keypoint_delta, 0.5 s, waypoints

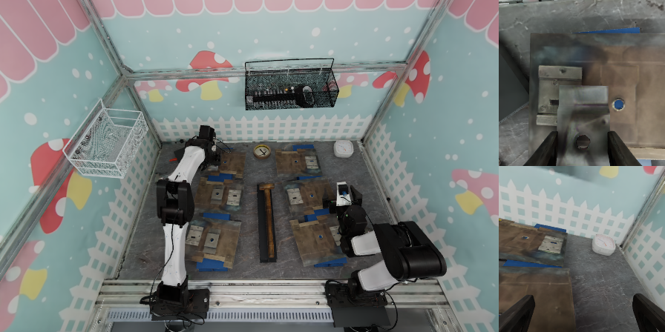R 345 779 462, 7 13 99, 97 -25 -4, 93. L -190 809 651, 4 90 44, 100 0 -9, 48. Camera 906, -2 80 61, 100 2 0

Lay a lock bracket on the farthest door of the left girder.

R500500500 L533506514493500501503500499
